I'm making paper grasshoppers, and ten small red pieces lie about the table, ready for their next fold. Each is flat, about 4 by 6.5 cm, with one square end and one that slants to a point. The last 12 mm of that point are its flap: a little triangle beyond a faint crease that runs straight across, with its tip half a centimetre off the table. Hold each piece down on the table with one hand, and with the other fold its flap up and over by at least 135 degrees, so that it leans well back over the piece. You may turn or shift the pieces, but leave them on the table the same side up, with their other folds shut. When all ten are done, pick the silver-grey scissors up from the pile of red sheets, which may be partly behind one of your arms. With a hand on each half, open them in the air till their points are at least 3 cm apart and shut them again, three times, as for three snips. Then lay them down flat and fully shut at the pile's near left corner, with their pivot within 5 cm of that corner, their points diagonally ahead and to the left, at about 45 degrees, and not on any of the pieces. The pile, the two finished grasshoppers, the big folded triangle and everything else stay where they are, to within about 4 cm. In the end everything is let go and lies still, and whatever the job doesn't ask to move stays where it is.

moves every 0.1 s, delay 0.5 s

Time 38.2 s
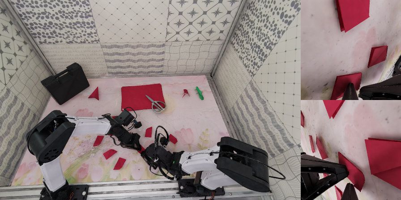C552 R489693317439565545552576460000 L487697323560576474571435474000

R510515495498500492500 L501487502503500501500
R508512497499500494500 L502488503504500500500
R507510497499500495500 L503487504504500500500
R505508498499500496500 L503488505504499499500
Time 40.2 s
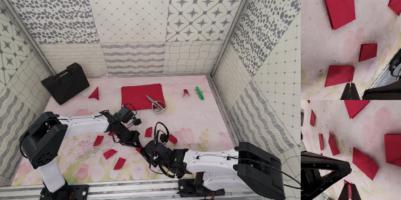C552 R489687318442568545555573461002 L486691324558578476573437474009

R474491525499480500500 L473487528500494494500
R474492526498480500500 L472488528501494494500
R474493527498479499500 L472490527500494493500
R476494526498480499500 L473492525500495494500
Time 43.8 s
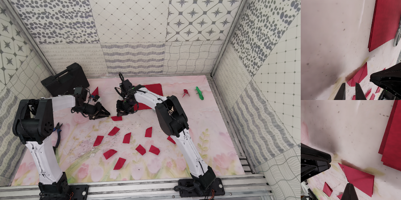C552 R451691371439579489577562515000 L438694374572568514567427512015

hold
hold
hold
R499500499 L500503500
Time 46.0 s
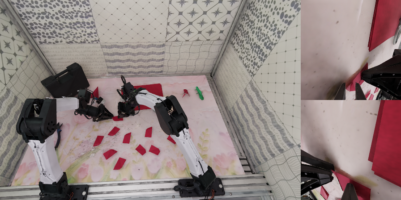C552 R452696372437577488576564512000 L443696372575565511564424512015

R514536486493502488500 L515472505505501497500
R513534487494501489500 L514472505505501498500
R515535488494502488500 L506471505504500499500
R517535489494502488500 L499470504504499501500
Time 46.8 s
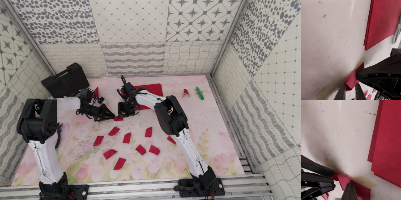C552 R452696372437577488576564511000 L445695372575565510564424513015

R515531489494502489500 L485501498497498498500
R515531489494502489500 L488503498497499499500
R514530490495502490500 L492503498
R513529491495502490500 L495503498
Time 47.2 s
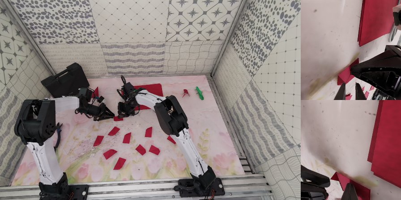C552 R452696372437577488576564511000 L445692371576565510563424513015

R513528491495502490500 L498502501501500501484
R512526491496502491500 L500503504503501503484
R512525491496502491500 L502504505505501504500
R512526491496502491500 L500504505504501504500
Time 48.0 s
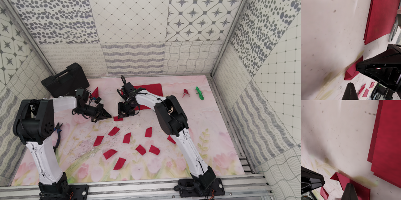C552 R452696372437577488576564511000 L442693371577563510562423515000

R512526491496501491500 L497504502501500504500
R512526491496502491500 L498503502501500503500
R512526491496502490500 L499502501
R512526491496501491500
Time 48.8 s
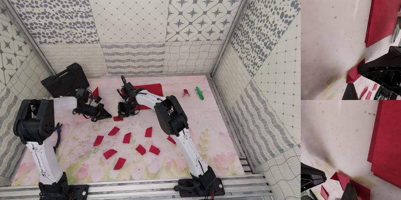C552 R452696372437576488576564511000 L441694371575566511564425513000

R514530490495502489500 L506502501502501503500
R517535488494502487500 L511505502504503506500
R518537487494502487500 L513506502505504507500
R518540486493502486500 L511505502505503506500
R517537487494502487500 L508504503504502505500
R515535487494502488500 L506504503503502504500
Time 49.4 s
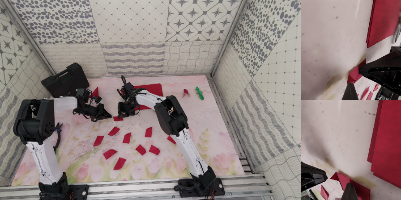C552 R452696372437576488576564511000 L441694371574566511565425513000

R516537487494502487500 L505504502503501503500
R517539486494502487500 L506505501502501503500
R516537486494501487500 L504507500501501504500
R515535487494501488500 L504509499501501505500
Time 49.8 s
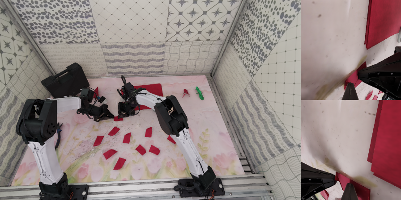C552 R452696372437576488576564511000 L445696372570570511570429507000

R516536487494501487500 L503511498500501506500
R516538486494501487500 L503513497500501507500
R516536487494501487500 L503512497500501506500
R515535488495501488500 L503513497500501506500
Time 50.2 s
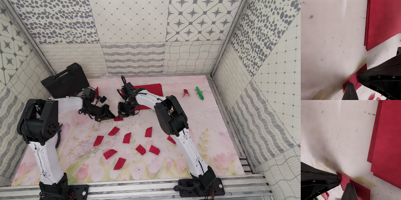C552 R452696372437576488576565511000 L446697372568572511572431505000

R512528490496501490500 L503500501501501498500
R510521493497501492500 L504488504501500491500
R507509495498501494500 L504482504499499490516
R505497496499501495500 L503477505497497491516
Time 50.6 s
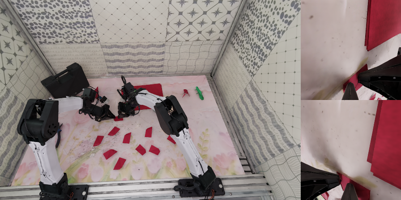C552 R452696372437576488576565511000 L446697372568573511573432505000

R502485497500500497500 L503473504495495492512
R499473499501500499500 L501472504493493494500
R499474500 L500475502494494495500
R498477501 L499478501496496495500
R499481500 L499480501498497496500
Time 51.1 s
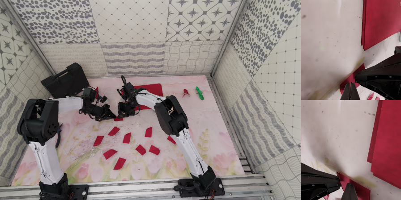C552 R452696372436576488576565511000 L447695372570570511570429504009

R499484499 L499482502499497496500
R499483500 L499481503500497496500
R498483501503500500500 L499481504501498496500
R497484502504500501500 L499483504501498496500
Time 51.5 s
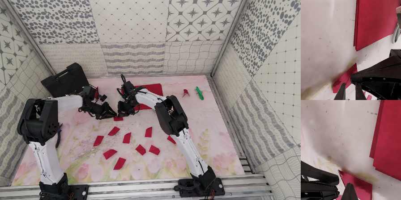C552 R452694372437577487576564510000 L448693372572569510568428510015

R497487501503500501500 L499487503501499497500
R499493501 L499494501
hold
R501504500 L500502499
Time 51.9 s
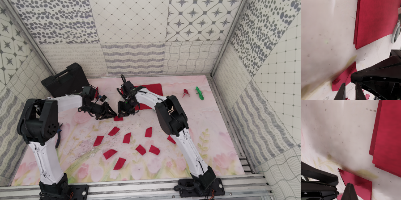C552 R452694371438578487577563510000 L448692372572568509567427513015

R501505500
R501504500 L500502500
R501504500
R500504500
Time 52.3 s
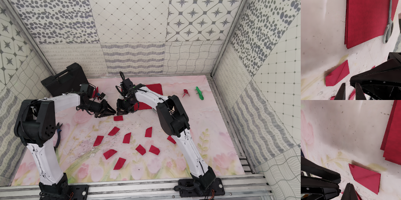C552 R451689371437577489576564512000 L448687373574566511565425513015

R500504500
R501504500
R500504500
R500504500
R500504500
R500504500
R500504500
R500504500
R500504500
R500504500
R502501490499497501516 L499500489500499502485
R504498479499495501516 L498498479500498502484
R506496465499492502513 L497496465500496504500
R505483456500489505500 L496491460501494505500
R499469463503489508500 L497490467502495504500
R498469462503488509500 L499492467502495504500
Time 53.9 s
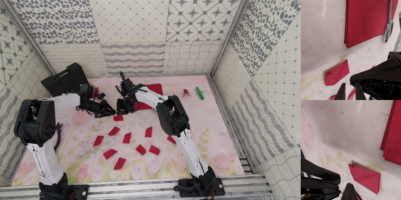C552 R451689372437577489576564512001 L448687373574566511565425513010

R499474462503488509500 L499497466500494505500
R501479464502489508500 L498501466499494505500
R501480463502488508500 L498501465500494505500
R500479462503488509500 L498502464500494505500
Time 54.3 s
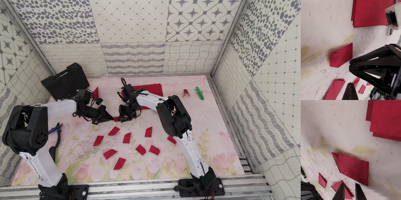C552 R455694364440578483578562511015 L447687363573567511566426516000

R501481464502489508500 L497504465500494505500
R501482462502488508500 L498505464500494505500
R500484463502488509500 L497508464500494506500
R502487464502489509500 L497509465499494506500
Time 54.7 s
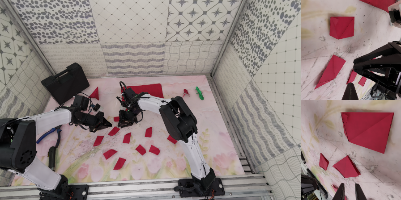C552 R457690351439576476574565518015 L447684350570570515567428519000

R502488463501488509500 L496510464499493506500
R501489464501488509500 L496511464499492505500
R500489465502489509500 L496513464499492505500
R500489468501490508500 L496512470499493505500
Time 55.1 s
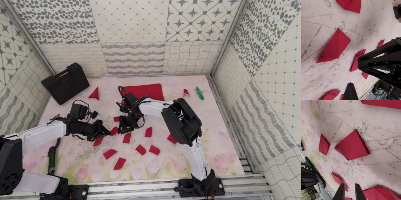C552 R459689341439573470569568524015 L447684337567572517569430521000

R500488473502491508500 L496511477499493505500
R499487480502493508500 L495510484499493505500
R498492485502494507500 L495513490498494504500
R496495489501496506500 L494515496498495504500
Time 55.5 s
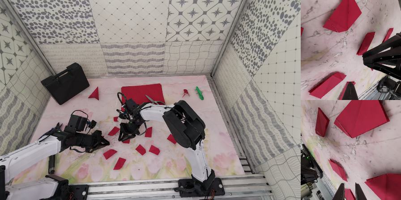C552 R461691330439571463565570529015 L448686324564574519570433524000

R495497492501496505500 L495517498498496503500
R496500492501497504500 L496514500500497503500
R498500492500497503500 L497510501501498502500
R498503491499498502500 L498509502
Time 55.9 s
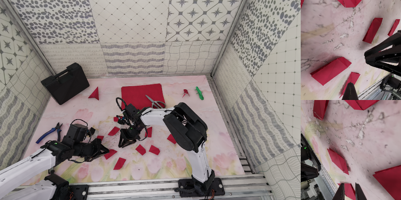C552 R462692324440569459561572533015 L448687316562575521571434525000

R498506490499498502500 L498511502
R498507490498498501500 L498512501
R499508490498498501500 L498510501
R500506492497498500500 L498508502
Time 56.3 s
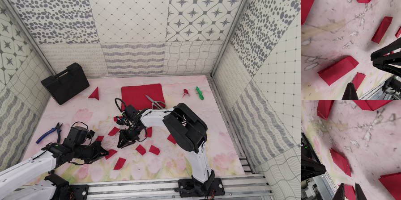C552 R460692323438568460558573535015 L447690315561577520571436529000

R501504492 L498507501
R501502492 L498507501
R501500492 L498506500
R501500492 L498506500
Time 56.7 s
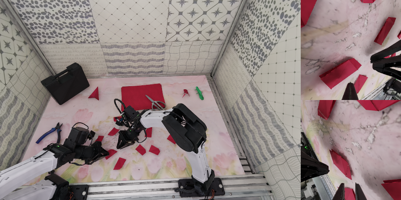C552 R459693322438567460556574537015 L447692315560577521571436529000

R501500493 L497506500
R501500493 L497506500
R502500494 L498505500
R502501495 L499502500
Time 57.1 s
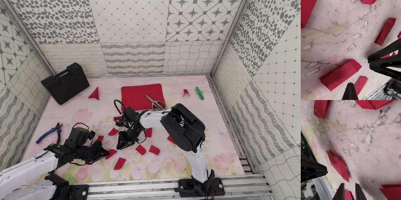C552 R459694322438568460557574537015 L447693315561577521571436528000

R502501497
R501500499
R501500499
hold
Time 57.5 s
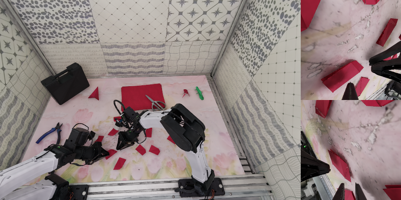C552 R459694321438567459556575536015 L447694315560577522572436528000

hold
hold
R498503499501503500500 L500500501
R496507498501505500500 L500501503
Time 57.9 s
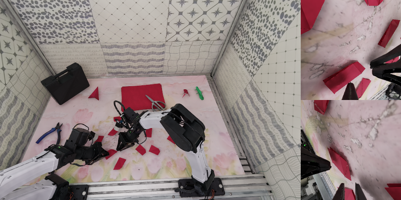C552 R459694320438566458556575536015 L447694315559578522572437529000

R493506498501505500500 L500502503
R490502502503504500500 L500503502
R491503502503504499500 L500503501
R492502502503503498500 L500504501
R493502504502503499500 L500505501
R494502504502503499500 L500505501
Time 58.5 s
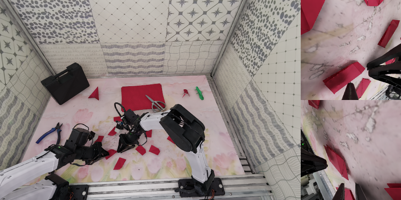C552 R459695319438566457556575534015 L447694316559578522572437529000

R495502505502503499500 L500505501
R495501506503503499500 L500505501
R495498506503503500500 L493515493496499504500
R494496506503502500500 L486524485492498508500
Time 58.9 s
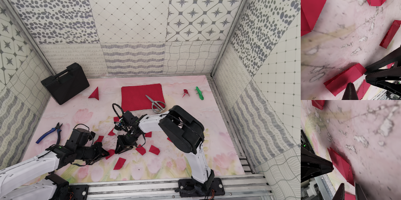C552 R457695317437565458556576534015 L447695316559578522572437529000

R495496506503502501500 L484524484491498509500
R492490505503501502500 L482525481489498510500
R488484504503501504500 L479528478488497511500
R485479503503500505500 L481526479489498510500
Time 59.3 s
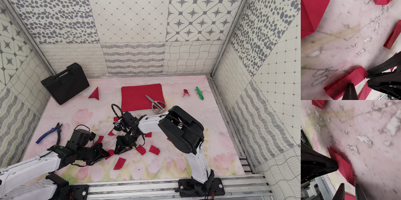C552 R456695316437565458556576533015 L447697316559578522572437529000

R481473502503499506500 L482524482490498510500
R479471501503499507500 L482523482490498510500
R478469500504499508500 L482524481489498510500
R480471502504500507500 L483523482490498510500
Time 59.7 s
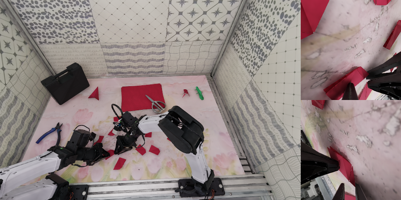C552 R456695316437565458557576533015 L447697316559577523572437529000

R481470503504501507500 L484522483490498509500
R489471510505503505500 L483522482490498510500
R499473516505505502500 L481523481489498510500
R507483518502505501500 L482523481489498510500
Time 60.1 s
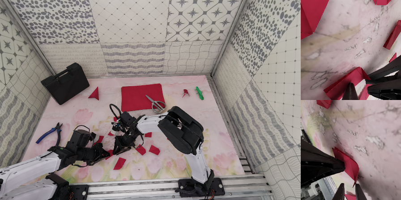C552 R455694315438565457556576533016 L447697316560577523572436528000

R511492518500505499500 L483522482490498509500
R512499518499504499500 L483522482490498509500
R511501514499503500500 L484521482490498509500
R509503510498501500500 L484521482490498509500
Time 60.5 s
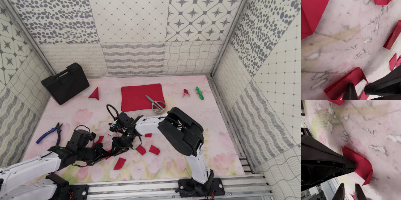C552 R453691313437564456555576534016 L447697316560577523572436528000

R508505507 L484521483490498509500
R507505505 L483521483490498509500
R504504505 L484520484491498509500
R503502504 L486519485491498508500
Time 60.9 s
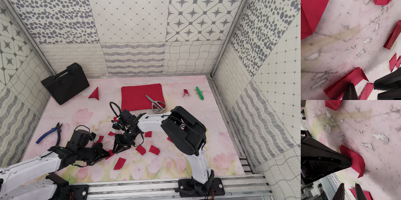C552 R455690316437565458557576531016 L447697316560577523572436528000

R499503504502501500484 L486518485492498508500
R496504505504501500484 L486518486492498507500
R494504505506501500495 L486518486492498507500
R495504507506501500500 L486518486492498507500
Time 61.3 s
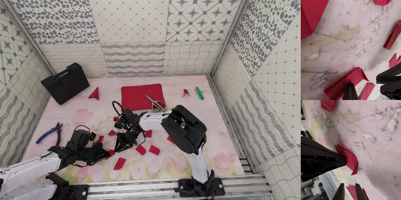C552 R457691318437565457557576530016 L447697316560577523572436528000

R496504507505501500500 L487518486492499507500
R497504507504502500500 L487518486491499507500
R498503507504502500500 L487518485491499507500
R498503507503502500500 L487518485491499507500
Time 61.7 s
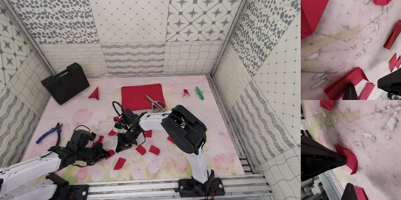C552 R458691317437564456557576530000 L447697316560577523572436528000

R498503506503502499500 L487518486492499508500
R498502506 L487518485491499508500
R498502504 L487518485491499508500
R499501503 L486518486491498508500
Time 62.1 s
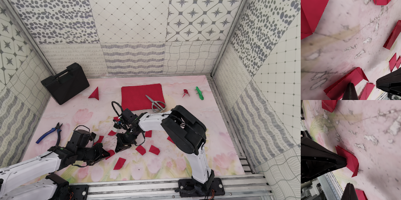C552 R457692318437565458556576532000 L447697316560577523572436528000

R499500502 L486518486491498508500
L486518486491498508500
L486518486491498508500
L486518486492498508500
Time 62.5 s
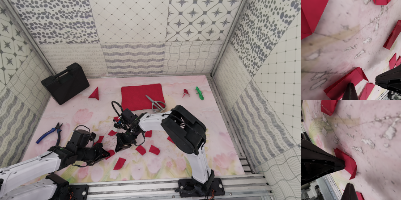C552 R456692319437566460557575534000 L447697316560577523572436528000

R499498500 L486518486491498508500
R499498500 L486518486491498508500
L486518486491498508500
R499498500 L486518486491498508500
R499498500 L486518486491498508500
L486518487491498508500
R499498500 L486518486491498508500
L486518486491498508500
L486518486491498508500
L486518486492498508500
R498502499502499499500 L484519484491498508500
R497504498505499498500 L483521483490498509500
R496506497506499498500 L482523482489498510500
R496507498506499498500 L482524480489498510500
R495506499507499498500 L481525479488498511500
R495506499507499499500 L479526478488498512500
R494506498507499499500 L481524479488498511500
